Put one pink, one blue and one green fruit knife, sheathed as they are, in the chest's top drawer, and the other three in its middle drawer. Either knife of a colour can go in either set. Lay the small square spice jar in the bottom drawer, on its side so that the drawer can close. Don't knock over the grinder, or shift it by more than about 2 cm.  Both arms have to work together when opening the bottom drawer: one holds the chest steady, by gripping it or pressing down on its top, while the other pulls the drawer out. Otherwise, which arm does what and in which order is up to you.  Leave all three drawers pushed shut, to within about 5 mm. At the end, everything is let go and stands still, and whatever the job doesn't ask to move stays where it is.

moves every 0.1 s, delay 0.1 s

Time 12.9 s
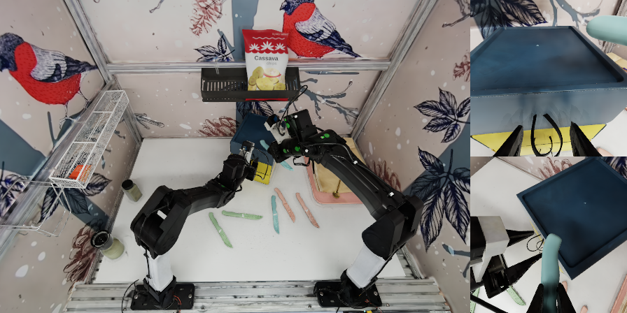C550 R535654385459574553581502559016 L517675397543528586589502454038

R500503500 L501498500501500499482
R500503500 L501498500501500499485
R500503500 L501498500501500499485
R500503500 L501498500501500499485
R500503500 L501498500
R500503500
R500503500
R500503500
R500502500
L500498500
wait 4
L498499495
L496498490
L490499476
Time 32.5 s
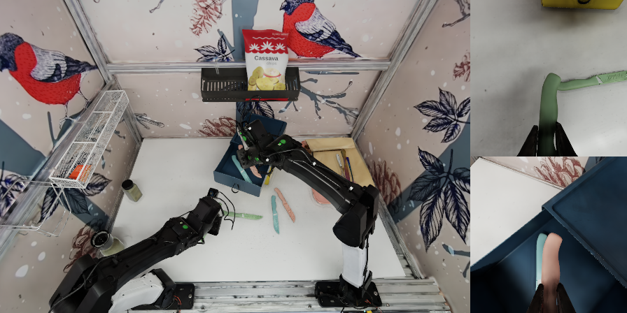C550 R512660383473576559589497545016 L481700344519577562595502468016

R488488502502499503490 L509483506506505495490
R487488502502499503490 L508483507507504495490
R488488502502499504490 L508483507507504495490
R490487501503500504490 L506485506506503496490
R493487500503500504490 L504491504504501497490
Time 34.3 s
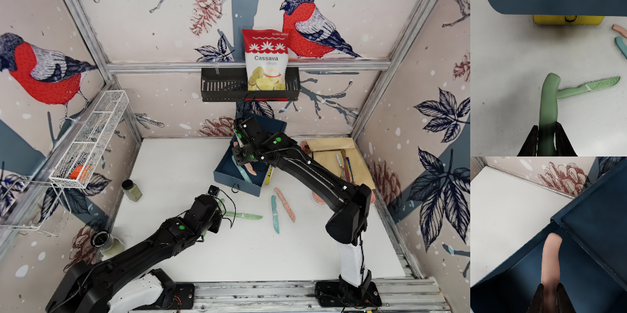C550 R508657384471574560589499545016 L483696346525572565593500463016

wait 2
R501511501499498500490
R501523503499497500490
R501534503498496500490
R502535503498495500490
R501527505500494502490
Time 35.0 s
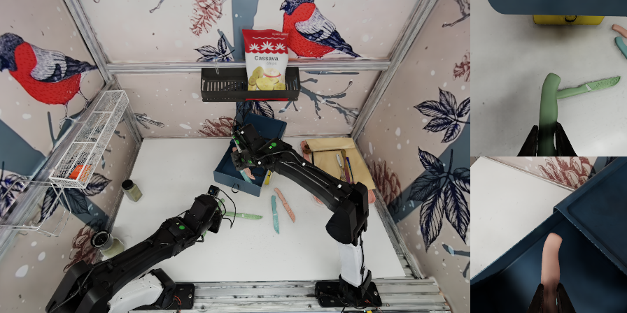C550 R507667385472577558589498546016 L483696346525572565593500463016

R501521507502494504490
R501516506502494504490
R501509504502495504490
R501503502502495503490
R502504499500496501490
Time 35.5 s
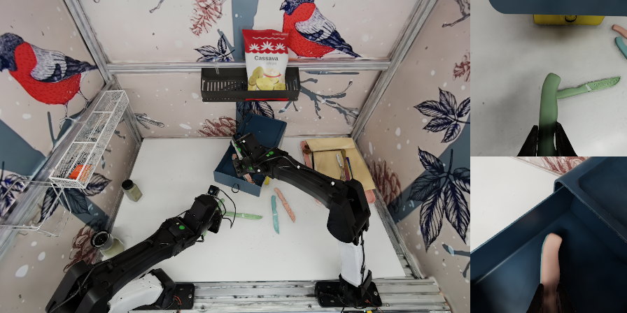C550 R507677387469576557587499549016 L483696346525572565593500463016

R504503497499496500490
R505503496498497500490
R505503497498497500518
R506503496498498500518
R506503496498498499516
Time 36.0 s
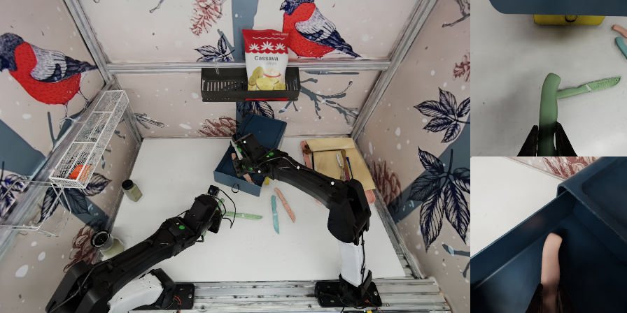C550 R506678388467574558587500550024 L483696346525572565593500464016

R506503496498498499500
R505500497
R504498497
R502482496500500500500
R501468494501502500500
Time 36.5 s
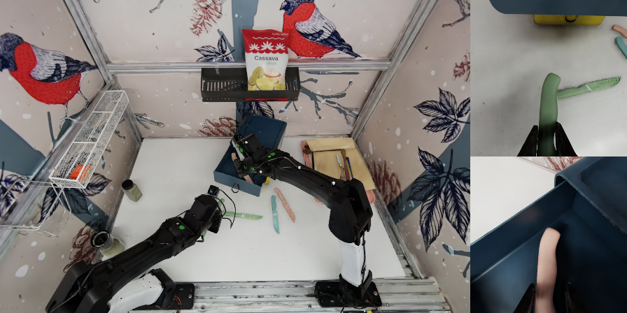C550 R507679387466576556586500551033 L483696346525572565593500464016

R500469495
R500459495502503501500
R500457492501503500500
R499465493501503499500
R507465478500496499500 L495479499500505500490
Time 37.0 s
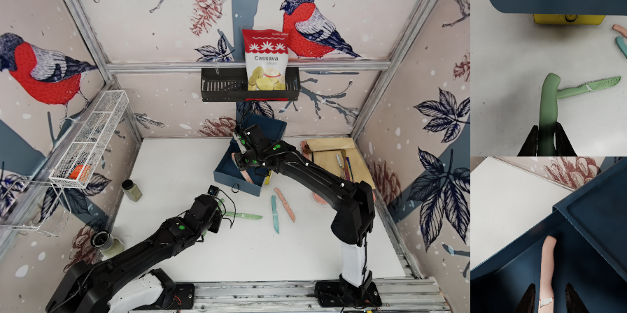C550 R508665386465574558586501551033 L483696345525572565593500464016

R517470463499489498500 L490458498501510500490
R524476454498486498500 L490445498501513499490
R523481453499485499500 L496442497502516498490
R520490457499486499500 L498454492499517500490
R511502471498490498500 L500476490497515502490
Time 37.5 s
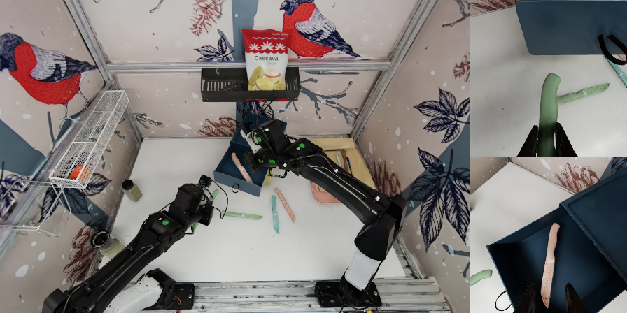C550 R516651373458572555579501561033 L478680346531569566591500458016

R510510473498490498500 L503474492497515502490
R512514471498489498500 L505468494498516501490
R517514464499488499500 L505455498500517500490
R511503475501491501500 L505464499501515499490
R509504478502490502500 L511470502500517500490
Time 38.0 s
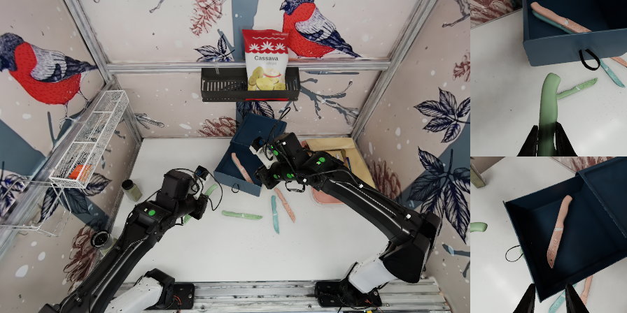C550 R524655359453575547571500571033 L476667346537570561585500448016

R508512478502489502500 L516473506499518500490
R512524472500487500500 L520465512499520499490
R507518479500489500500 L517470509501516498490
R502517483501488502500 L521474511501517498490
R499523485502487502500 L526480514500518499490
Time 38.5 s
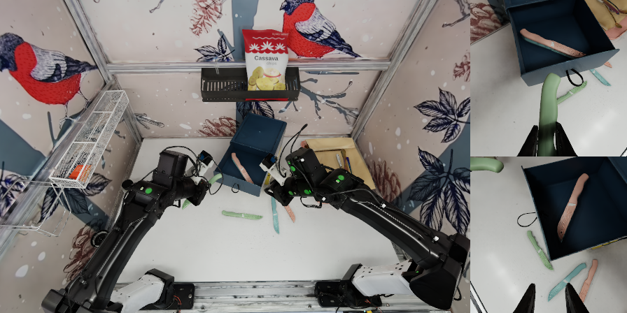C550 R531660349447574541561500579033 L480657350546571554576500435016

R501535480501486501500 L531478523500519499490
R499526486501489501500 L525483517501515499490
R494524490502488502500 L526486516501515498490
R490526493503487503500 L529489517501516498490
R490537490502486502500 L536489525501518498490
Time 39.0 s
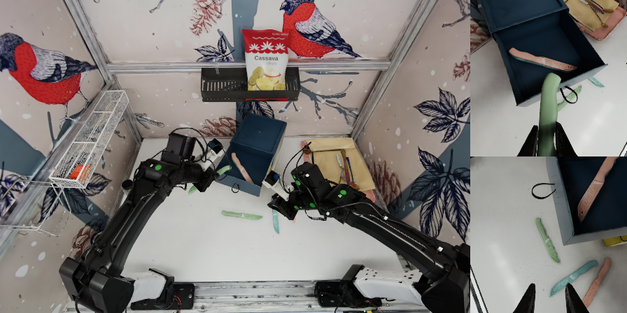C550 R534671342442575533550500587033 L487653359552572546566500425016

R491528492501489502500 L530493519501515498490
R487526496502489503500 L530497517501515498490
R483526499503488504500 L531497517501516498490
R482537497503486503500 L537496524501517498490
R485532497501489501500 L530499519501514498490
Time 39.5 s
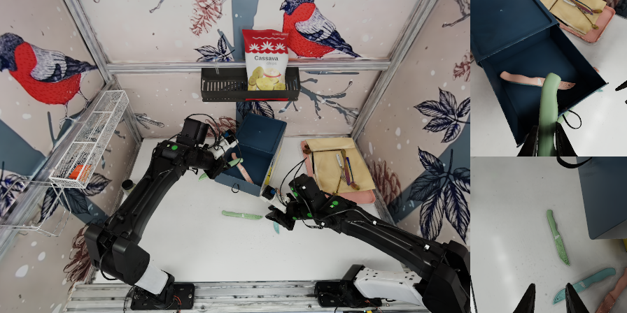C550 R532684338438574526537499593033 L497653369557573537555499417016

R482532499501489501510 L529503516500514499490
R479528502501489502510 L528503514500515498490
R479532501501488502506 L530501518501515498490
R481532498500489501500 L528504515500514498490
R484523498500491502500 L522504508499512498490
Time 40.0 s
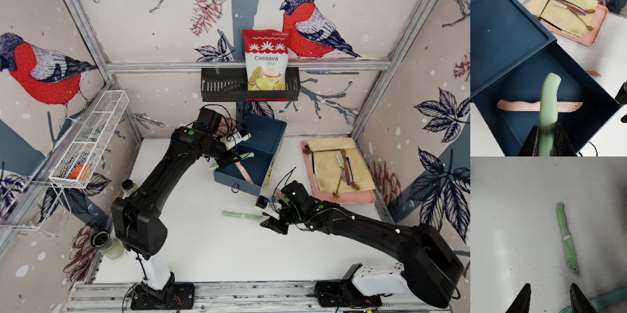C550 R528697338436574519526498596042 L506656378560574530545500411016

R484517499500492502500 L519502505499511497490
R485515499500492501500 L518500504499510497490
R486517498499493500500 L518500504499509497490
R487516497498494500500 L517502504499509497490
R488514497498494500500 L516503502499508497490
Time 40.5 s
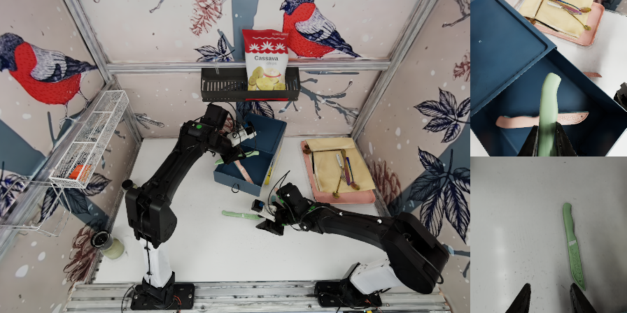C550 R525702339434573516520496598042 L510657382562575526539500408016

R489512497498495500500 L514501501499508497490
R490512497498495500500 L514500502499507497490
R489512497498495500500 L515500503499508497490
R490511497498495500500 L514501502499507497490
R491509497498496500500 L512502499499506497490
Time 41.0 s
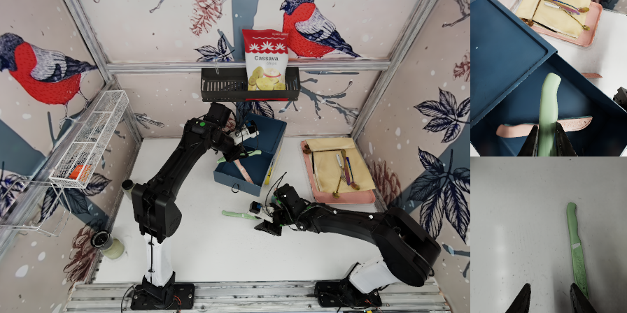C550 R523705339433573514516496599042 L512658385562575524536500407016

R491506497498497501500 L510501496499506497490
R492505498498497501500 L509500496499506497490
R493506497497498500500 L509500497499505497490
R493507496497498500500 L509500497499505497490
R494505497497498500500 L508500498499504497490
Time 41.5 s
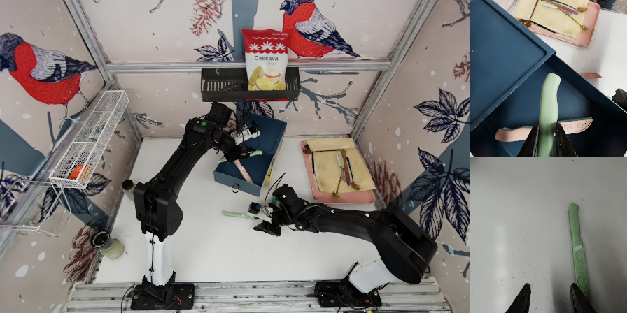C550 R522706338433573512514496599042 L513659385563574522534499406016

R495501500 L506500499499503498490
R497498502 L503499499
R498498502 L501498500
hold
hold
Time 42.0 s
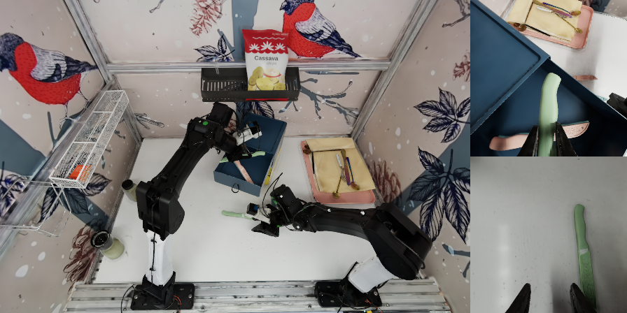C550 R521707338432573510513498599042 L515659384565573519530498405016

hold
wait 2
L502515502
L505530504500501501490
L505531504
L506531505
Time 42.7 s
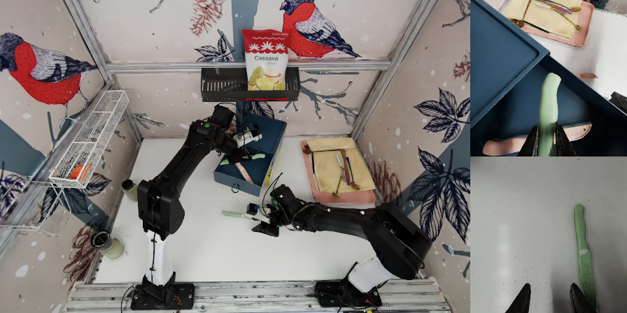C550 R521707338432573510512498599042 L516664384565574517530496405016

L507532509504501500490
L506529507503501500490
L505522507503501500490
L505517508504501500490
L503516507503500500490
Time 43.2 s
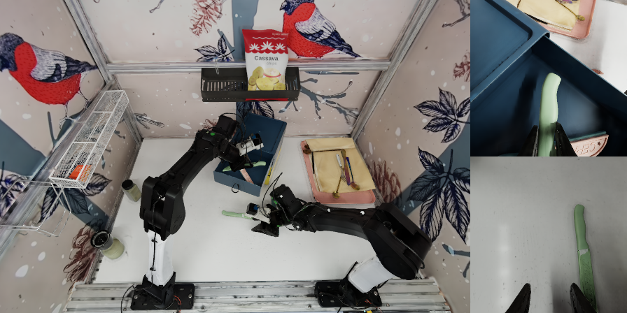C550 R520707338432573510512498599042 L518674385565574516528496404016

L502517504
L501514503
L500510503
L500509502501500501517
L499509502500500501517
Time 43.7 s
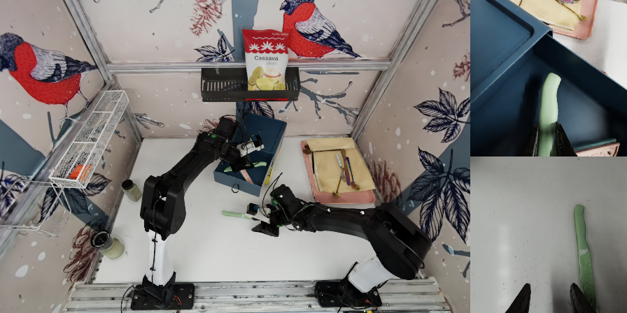C550 R520707338432573510512498599042 L518676386565574517528497404017

L499510501500500501515
L499510501
L499509501
L499505501
L497488500
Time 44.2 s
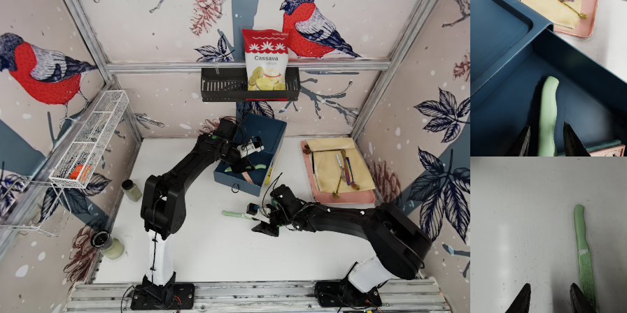C550 R520707338432573510512498599042 L519678386565574517527497404032

L494472497501498500500
L490456494501496499500
L487444492502495498500
L478438480503492496500
L470432468504490495500
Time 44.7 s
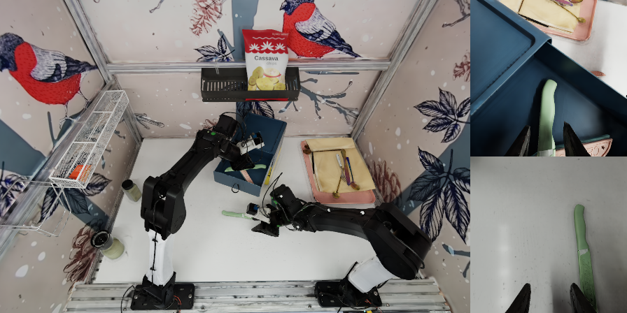C550 R520707338432573510512498599042 L518671385565574517528498404032

L463441461504489494500
L463456460504489495500
L467474465502489495500
L471489469502490496500
L471495471504489495500
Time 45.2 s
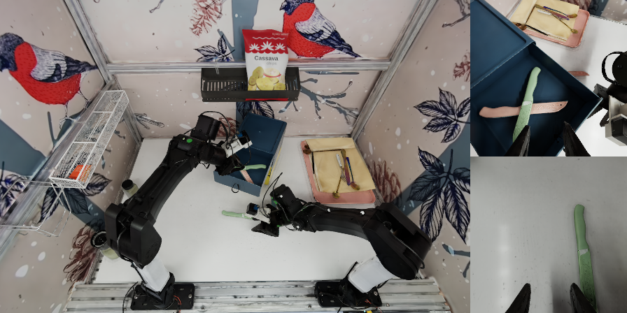C550 R520707338432573510512498599042 L507656370567569526537500407032

L472496472506490495500
L474498477507490494474
L478499485509490494474
L481504490508491494488
L484504493507492495500
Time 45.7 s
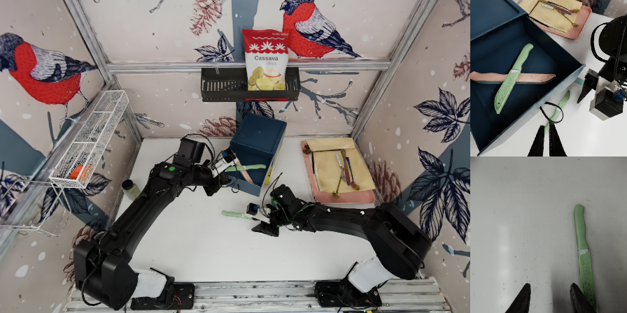C550 R520707338432573510513498599042 L497662357567567534545500411004

L489496499506493496500
L492494502506494496500
L494494504506494496500
L493498503505494496500
L493497503505495497500
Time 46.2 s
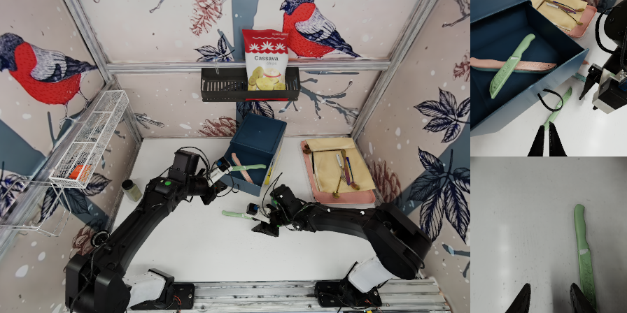C550 R521707338432573510513498599042 L494667355567564538549502413004

L493495504505495497500
L494493504505495497500
L494494504505495497500
L495494504505495497500
L495493504504496497500
